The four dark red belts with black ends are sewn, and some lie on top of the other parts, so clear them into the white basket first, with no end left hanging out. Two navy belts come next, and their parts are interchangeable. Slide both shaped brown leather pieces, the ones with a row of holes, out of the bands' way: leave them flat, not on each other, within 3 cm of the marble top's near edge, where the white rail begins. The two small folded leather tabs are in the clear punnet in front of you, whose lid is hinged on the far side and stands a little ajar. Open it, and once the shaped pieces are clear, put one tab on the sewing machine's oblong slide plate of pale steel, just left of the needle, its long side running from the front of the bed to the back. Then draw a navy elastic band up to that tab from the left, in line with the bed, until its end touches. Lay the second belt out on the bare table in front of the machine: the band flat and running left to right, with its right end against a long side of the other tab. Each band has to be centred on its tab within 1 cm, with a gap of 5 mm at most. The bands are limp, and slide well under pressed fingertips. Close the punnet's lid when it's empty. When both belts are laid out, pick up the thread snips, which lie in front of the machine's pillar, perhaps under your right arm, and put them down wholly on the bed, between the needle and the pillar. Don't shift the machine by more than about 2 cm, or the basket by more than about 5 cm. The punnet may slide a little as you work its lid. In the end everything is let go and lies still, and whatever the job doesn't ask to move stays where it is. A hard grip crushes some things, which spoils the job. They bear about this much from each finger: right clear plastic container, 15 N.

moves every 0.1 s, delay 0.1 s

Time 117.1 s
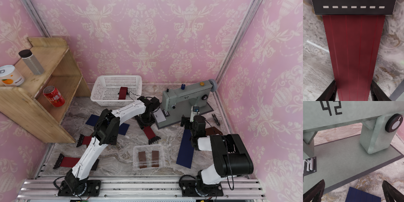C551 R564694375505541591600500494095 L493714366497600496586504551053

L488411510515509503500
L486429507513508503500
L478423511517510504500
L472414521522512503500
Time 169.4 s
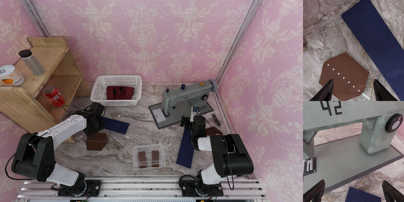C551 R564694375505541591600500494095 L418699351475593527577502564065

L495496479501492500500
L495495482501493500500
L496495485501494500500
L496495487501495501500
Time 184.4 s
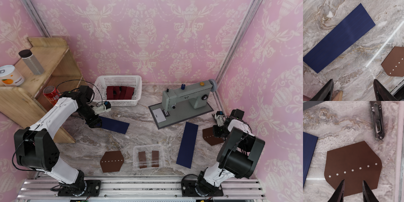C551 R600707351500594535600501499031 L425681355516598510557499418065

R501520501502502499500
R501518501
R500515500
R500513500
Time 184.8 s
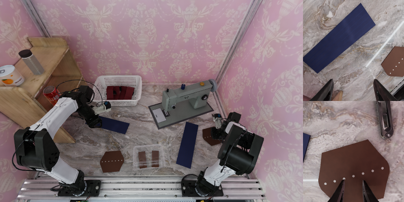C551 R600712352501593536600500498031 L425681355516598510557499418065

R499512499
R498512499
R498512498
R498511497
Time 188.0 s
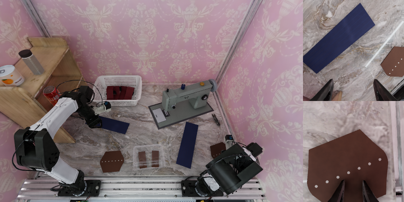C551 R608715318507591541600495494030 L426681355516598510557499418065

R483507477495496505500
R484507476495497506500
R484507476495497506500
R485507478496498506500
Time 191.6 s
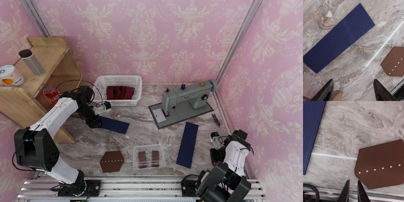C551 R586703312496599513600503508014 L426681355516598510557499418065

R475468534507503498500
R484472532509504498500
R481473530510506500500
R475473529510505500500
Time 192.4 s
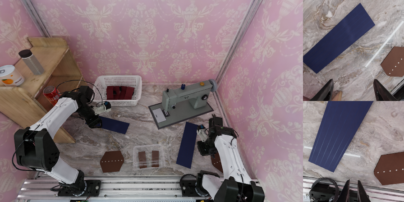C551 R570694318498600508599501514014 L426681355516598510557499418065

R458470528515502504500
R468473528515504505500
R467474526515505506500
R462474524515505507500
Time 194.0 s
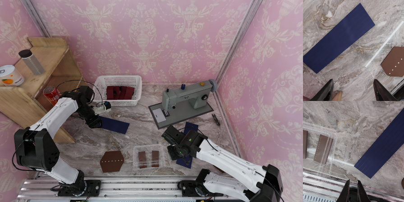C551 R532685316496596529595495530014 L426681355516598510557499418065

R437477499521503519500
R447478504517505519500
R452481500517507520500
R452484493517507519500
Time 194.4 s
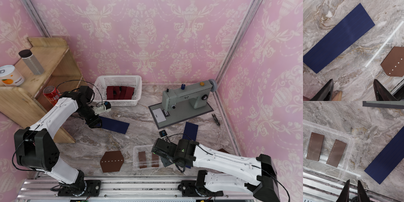C551 R522684312492591542594492533014 L426681355516598510557499418065

R446488482519504519500
R456489489514506519500
R460492488514509520500
R461495484515509521500
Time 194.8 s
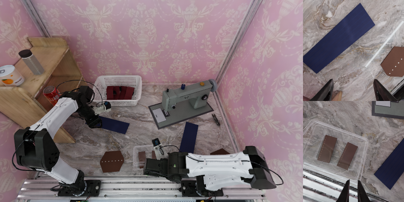C551 R513685306489583554593490535014 L426681355516598510557499418065

R458500476516506520500
R464498481512507520500
R468498488510508521500
R470498490508508521500
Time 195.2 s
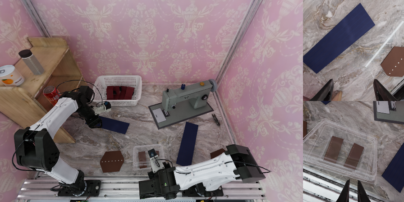C551 R508689300487574566593486534014 L426681355516598510557499418065

R471502489507506520500
R472502489505506519500
R474501490504505518500
R474499490503504518500
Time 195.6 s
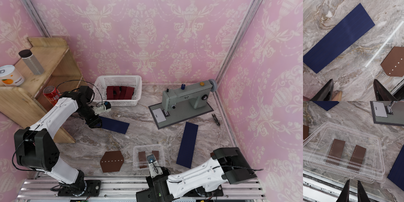C551 R506693298487567573594485531014 L426681355516598510557499418065

R475498490502503517500
R476498490501503517500
R477499489501503516500
R477500489500503515500
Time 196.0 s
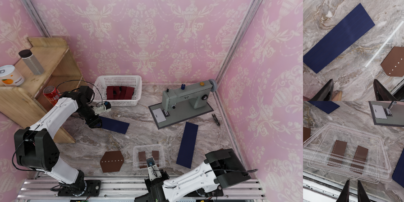C551 R504695297486563576595486529014 L426681355516598510557499418065

R478498490499502515500
R478495491498502515500
R479493492498501515500
R479493492497501514500
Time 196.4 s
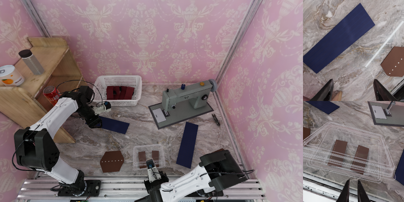C551 R504696296486561578595486528014 L426681355516598510557499418065

R480494492497501514500
R480494492497501514500
R482494492497501512500
R485494494498501510500
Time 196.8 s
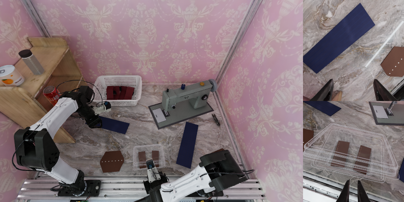C551 R501696295483561577596493527014 L426681355516598510557499418065

R489495496498500507500
R495498499499500503500
hold
hold
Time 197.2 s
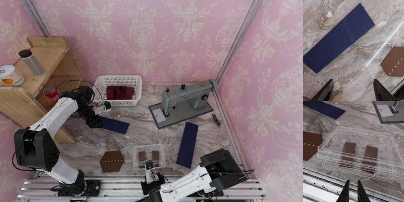C551 R499695294479561576596499527014 L426681355516598510557499418065

hold
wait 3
R500505505
R499511510
R497518515
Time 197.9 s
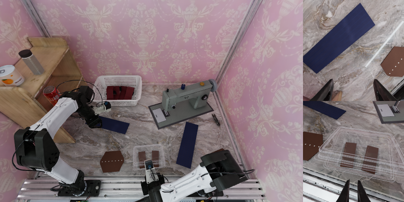C551 R498695295478561576596500527014 L426681355516598510557499418065

R498525519
R496520523
R494514525
R494500522
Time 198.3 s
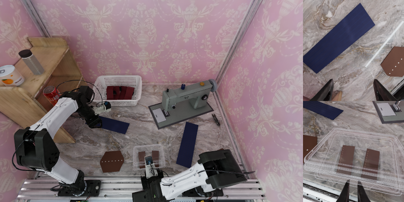C551 R498699303480561577597500525014 L426681355516598510557499418065

R495488516500497499500
R496479510499496499500
R497475508499497499500
R497474510498497498500
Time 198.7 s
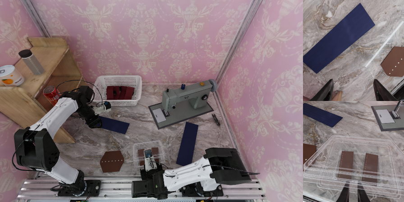C551 R497693308479559578597501526014 L426681355516598510557499418065

R499476511498498497500
R500479514498498496500
R499481515497497495500
R498483518497497496500
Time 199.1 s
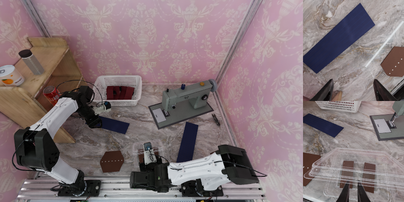C551 R496684313479558578597501525014 L426681355516598510557499418065

R497485519497496496500
R495489521497496497500
R493492523497495498500
R491495525497495499500
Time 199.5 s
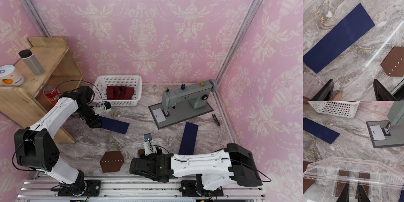C551 R498679321483560578597497523014 L426681355516598510557499418065

R488495526497495501500
R486496525498495502500
R484498522498494503500
R484501517498494503500
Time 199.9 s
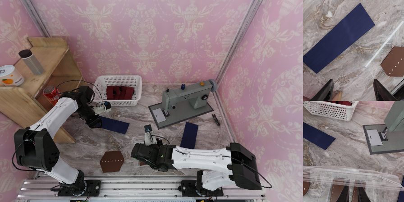C551 R499677331485560578597495523014 L426681355516598510557499418065

R484502510498494503500
R484504508498495503500
R485505508498495503500
R486506509498496503500
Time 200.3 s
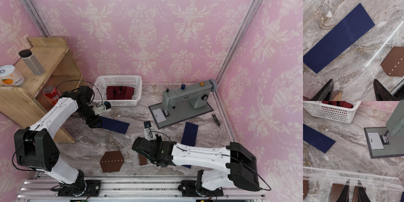C551 R497677334483561578597495525014 L426681355516598510557499418065

R487505509498496503500
R487506509498496503500
R487506509498497503500
R488506507498497503500
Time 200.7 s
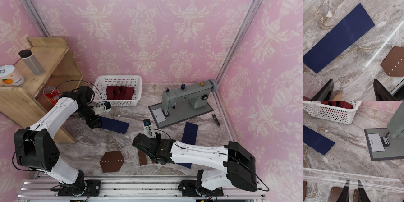C551 R497678337483561578597495525014 L426681355516598510557499418065

R488505504498497503500
R488503502498496503500
R488502501498497503500
R489502501498497503500
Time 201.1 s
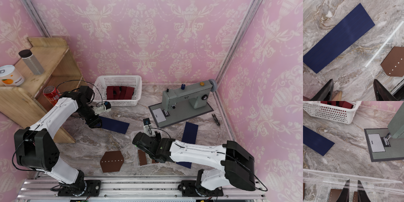C551 R497679338483561577597495525014 L426681355516598510557499418065

R489502501498497504500
R491502500498497503500
R493501500499498503500
R496501500
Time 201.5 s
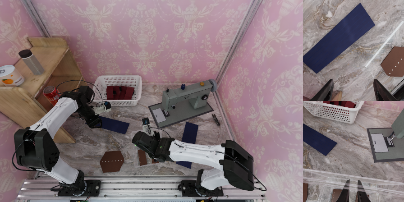C551 R495679338480562576596498527014 L426681355516598510557499418065

hold
hold
hold
hold
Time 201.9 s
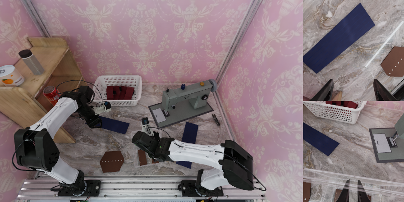C551 R494679338478562576596499528014 L426681355516598510557499418065

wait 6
R503496486499500499537
R505492472498500499537
R504499463492501497520
R501505460486503497500
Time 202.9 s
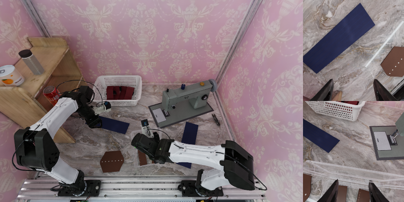C551 R494680332478565573595498531051 L426681355516598510557499418065

R500515464481507495500
R499526464478507493500
R502525471482506493500
R503524473482505494500
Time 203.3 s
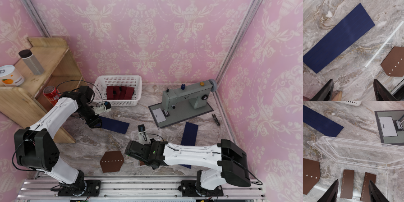C551 R491684323484576562596498527051 L426681355516598510557499418065

R502520475483505496500
R498519476484504496500
R499515479487503497500
R499514483489503497500
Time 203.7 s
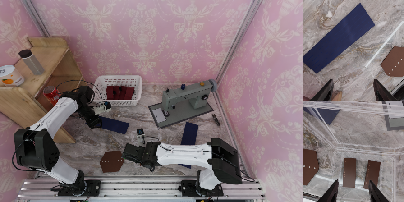C551 R490690319488585552597499524051 L426681355516598510557499418065

R499512487490503497500
R498512489490502497500
R498511490491502498500
R500509491491502498500
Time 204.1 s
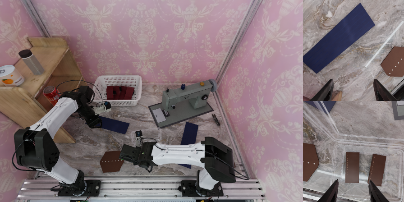C551 R489694316490589545597499523051 L426681355516598510557499418065

R500508492492502498500
R500508494492502497500
R501508495493502497500
R502505495495502498500
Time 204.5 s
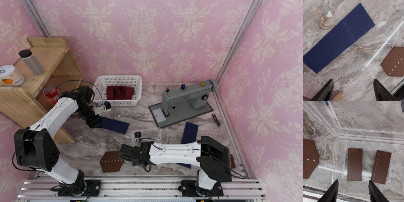C551 R488696315491591540597499523051 L426681355516598510557499418065

R503502495496502498500
R503501496497502498500
R503500496498502498500
R503500497498502498500
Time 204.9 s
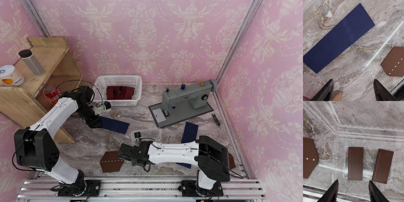C551 R488697315492592538598500522051 L426681355516598510557499418065

R503501497
R503501498
R502501498
hold
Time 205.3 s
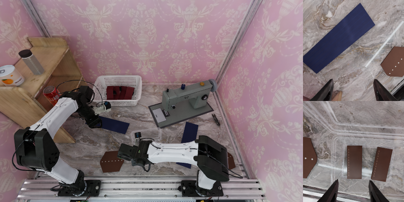C551 R488697314494593537598498521051 L426681355516598510557499418065

hold
hold
hold
R499514503
R499526505
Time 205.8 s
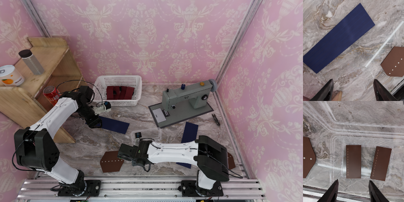C551 R488697314494593537598498520051 L426681355516598510557499418065

R500529505
R502530505
R499524506
R497522505
